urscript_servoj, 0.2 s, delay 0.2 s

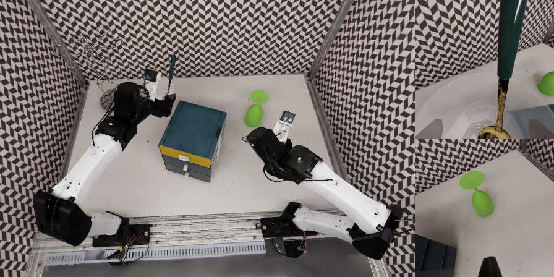R joints 47 54 60 -55 47 56, 247 -222 262, 82 -18 -54, -34 -92 -21, 0. L joints -22 76 68 -12 6 3, 399 127 308, 82 -45 -35, -48 -88 0, 79. Camera -165 7 971, 50 -3 -87, -5 -100 0
servoj([0.8210, 0.9491, 1.0414, -0.9666, 0.8163, 0.9808]) # right
rq_move(255) # right
servoj([-0.3913, 1.3269, 1.1944, -0.2167, 0.1047, 0.0512]) # left
rq_move(43) # left

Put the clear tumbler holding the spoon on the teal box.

rq_move(254) # right
servoj([-0.5562, 1.3089, 1.2406, -0.2608, 0.0163, 0.0258]) # left
rq_move(58) # left
